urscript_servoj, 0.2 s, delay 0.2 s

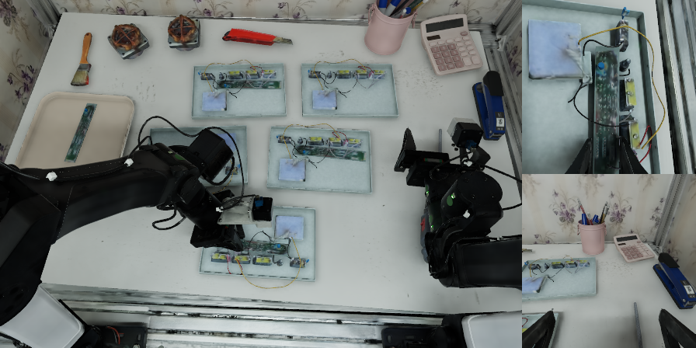R joints 2 90 9 72 10 0, 351 -312 128, 98 -12 -14, -12 -99 2, 95. L joints -37 103 54 -37 35 55, 185 48 31, -29 -49 -82, -96 12 27, 23. Camera 5 -5 718, 42 1 -91, 0 -100 -1
servoj([0.0268, 1.5715, 0.1579, 1.2520, 0.1731, -0.0019]) # right
rq_move(0) # right
servoj([-0.6399, 1.7944, 0.9444, -0.6442, 0.6113, 0.9641]) # left
rq_move(194) # left

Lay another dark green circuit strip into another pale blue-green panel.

servoj([-0.6446, 1.7953, 0.9229, -0.6248, 0.5916, 0.9406]) # left
rq_move(220) # left
